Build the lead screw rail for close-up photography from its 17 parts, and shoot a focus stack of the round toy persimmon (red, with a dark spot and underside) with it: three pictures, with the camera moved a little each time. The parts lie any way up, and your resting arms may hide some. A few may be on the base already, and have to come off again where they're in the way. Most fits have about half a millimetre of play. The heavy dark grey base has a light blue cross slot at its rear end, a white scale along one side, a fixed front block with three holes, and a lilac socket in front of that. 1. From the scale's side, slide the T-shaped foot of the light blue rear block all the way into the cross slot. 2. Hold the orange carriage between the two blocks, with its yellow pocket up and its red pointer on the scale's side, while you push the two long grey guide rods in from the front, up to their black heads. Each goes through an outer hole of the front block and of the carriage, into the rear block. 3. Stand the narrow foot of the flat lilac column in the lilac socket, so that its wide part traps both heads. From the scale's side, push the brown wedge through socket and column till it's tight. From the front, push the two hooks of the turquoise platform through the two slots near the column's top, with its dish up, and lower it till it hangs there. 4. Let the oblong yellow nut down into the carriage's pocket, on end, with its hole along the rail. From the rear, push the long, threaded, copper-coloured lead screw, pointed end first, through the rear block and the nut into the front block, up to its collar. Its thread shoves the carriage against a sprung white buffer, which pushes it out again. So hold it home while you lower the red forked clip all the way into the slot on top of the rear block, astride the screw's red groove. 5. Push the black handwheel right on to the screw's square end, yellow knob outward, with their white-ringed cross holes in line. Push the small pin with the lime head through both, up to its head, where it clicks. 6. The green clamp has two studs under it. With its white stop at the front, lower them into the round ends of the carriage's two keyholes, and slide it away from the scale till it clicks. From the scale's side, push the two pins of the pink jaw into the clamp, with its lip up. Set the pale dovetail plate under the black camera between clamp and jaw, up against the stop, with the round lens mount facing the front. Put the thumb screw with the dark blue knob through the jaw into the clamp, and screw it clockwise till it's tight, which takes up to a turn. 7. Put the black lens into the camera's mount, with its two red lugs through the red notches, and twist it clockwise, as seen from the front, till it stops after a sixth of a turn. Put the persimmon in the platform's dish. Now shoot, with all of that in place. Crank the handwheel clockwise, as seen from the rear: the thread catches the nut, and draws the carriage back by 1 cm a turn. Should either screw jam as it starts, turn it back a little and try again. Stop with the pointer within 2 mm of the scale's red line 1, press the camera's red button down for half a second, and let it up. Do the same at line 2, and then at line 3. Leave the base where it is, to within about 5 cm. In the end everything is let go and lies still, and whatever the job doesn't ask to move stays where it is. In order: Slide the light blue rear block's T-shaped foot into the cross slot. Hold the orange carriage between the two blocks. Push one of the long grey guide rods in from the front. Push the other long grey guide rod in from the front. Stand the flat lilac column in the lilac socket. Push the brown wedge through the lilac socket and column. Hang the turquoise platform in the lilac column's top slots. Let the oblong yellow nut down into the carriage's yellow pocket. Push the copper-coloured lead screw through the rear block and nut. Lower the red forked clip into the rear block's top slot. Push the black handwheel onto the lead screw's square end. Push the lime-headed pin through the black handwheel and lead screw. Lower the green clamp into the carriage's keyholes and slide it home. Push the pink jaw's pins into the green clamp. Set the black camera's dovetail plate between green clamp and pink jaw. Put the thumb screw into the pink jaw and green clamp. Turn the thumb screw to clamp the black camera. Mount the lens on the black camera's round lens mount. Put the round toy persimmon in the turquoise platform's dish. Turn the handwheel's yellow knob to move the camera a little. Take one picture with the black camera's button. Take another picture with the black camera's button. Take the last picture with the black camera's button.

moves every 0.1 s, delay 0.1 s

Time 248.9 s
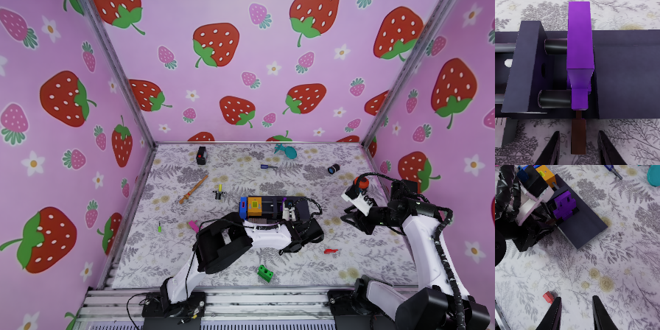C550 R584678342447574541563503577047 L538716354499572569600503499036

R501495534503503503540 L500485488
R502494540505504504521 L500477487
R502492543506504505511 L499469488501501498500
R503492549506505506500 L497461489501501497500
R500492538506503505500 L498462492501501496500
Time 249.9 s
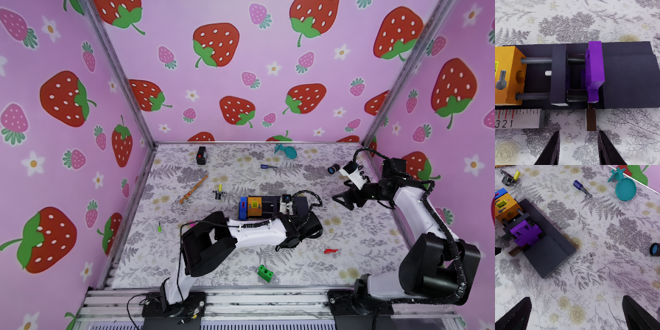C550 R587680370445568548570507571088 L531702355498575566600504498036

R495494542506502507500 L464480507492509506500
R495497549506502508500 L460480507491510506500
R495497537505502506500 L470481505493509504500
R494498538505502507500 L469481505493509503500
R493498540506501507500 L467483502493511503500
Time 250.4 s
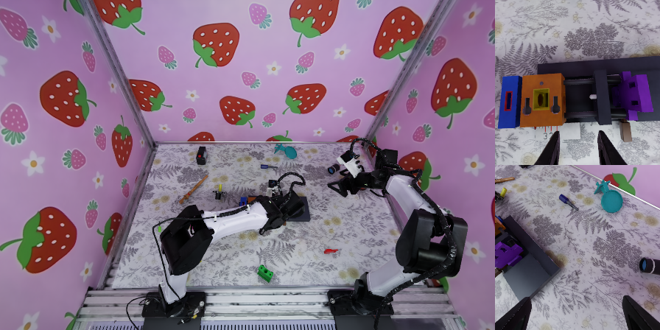C550 R587681383443564552572509568088 L519696360498580559599508493036

R492500549506501508500 L461482502492512503500
R493500537505501507500 L469483501494510502500
R492501536505501507500 L470482500494511501500
R491501538506501507500 L468485497494513502500
R489504547506501508500 L461485496492515502500
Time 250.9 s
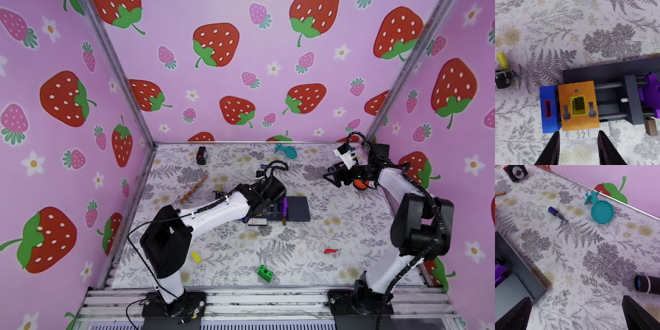C550 R585684398441559555574512566088 L507691363501585552598509483036

R490503535505500507500 L469487497495512501500
R489505534504500507500 L471486494495513500500
R488504536505500507500 L469489491495515499500
R486507545506500508500 L462488489494517499500
R487507533505499507500 L470488492496513499500
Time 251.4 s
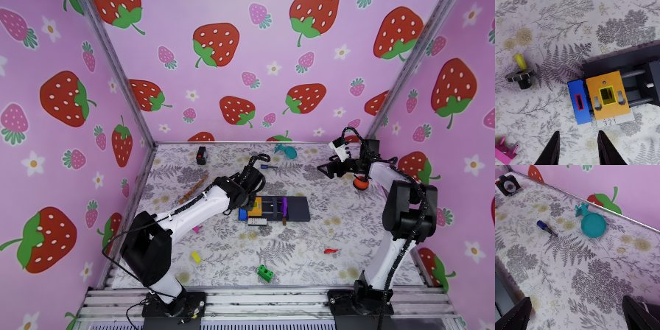C550 R583690412438554557574516565088 L491687364505589545596509473036

R486509531504500507500 L473488489497515498500
R484509533504500507500 L473491485497518497500
R482510541505500507500 L466491482496519497500
R484509531504499506500 L473490487498515497500
R484512529504499505500 L478491483500518496500
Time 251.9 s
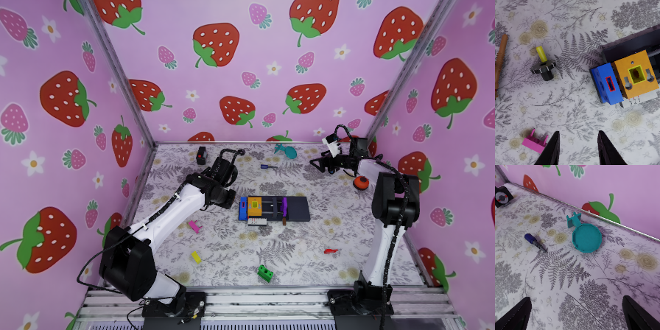C550 R578697424435550558574520565088 L476683363511591541593506463036

R483512530504500505500 L477494479500520495500
R480515538505500505500 L470494476500522494500
R482513528504500505500 L479491482501518495500
R480516526503500504500 L485492479504520494500
R479515528503501504500 L485495475505522493500
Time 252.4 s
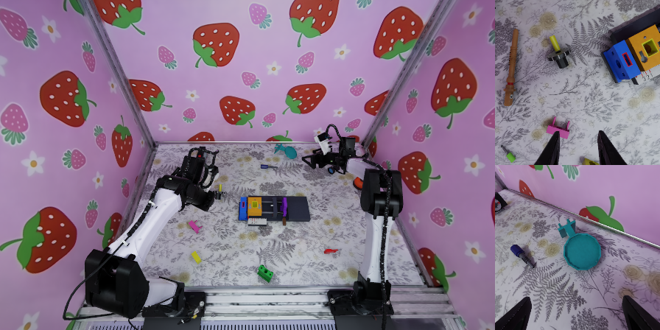C550 R572704433433546558572524565088 L465681359520590538586502449036

R478515533504501504500 L480495473505522492500
R477517529503501503500 L480492474509522491500
R480516523 L488492474510524490500
R484512519 L494495474510523491500
R489507515 L501494480509520492500
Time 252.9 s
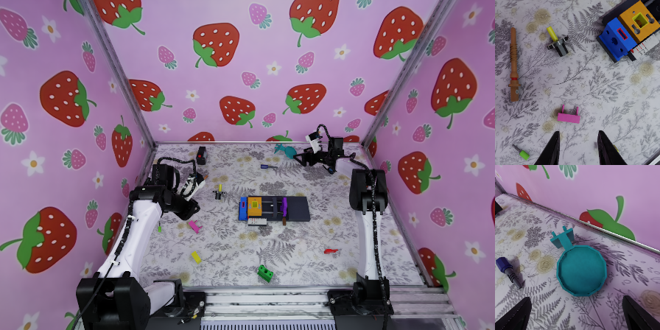C550 R564710443431543558571526565088 L452680351533586538577499436036

R495505510 L504495483510518492500
R499504506 L504495485510515492500
R501504505 L503495485510513492500
R501504505 L505494487510512493500
R502505504 L506494488510511493500
